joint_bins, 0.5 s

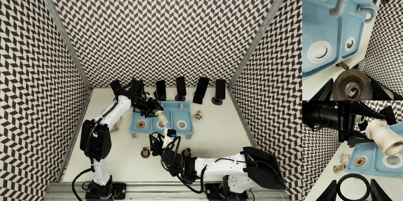R joints 77 87 40 32 50 41, 211 51 201, 88 43 -17, 31 -81 -49, 48. L joints -22 106 94 -51 47 -41, 356 33 207, 0 -80 -61, 15 -60 79, 56. Camera -117 67 892, 63 1 -78, 0 -100 -1

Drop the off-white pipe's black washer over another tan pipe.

124 142 164 62 107 148 88 143 121 131 134 101 160 104
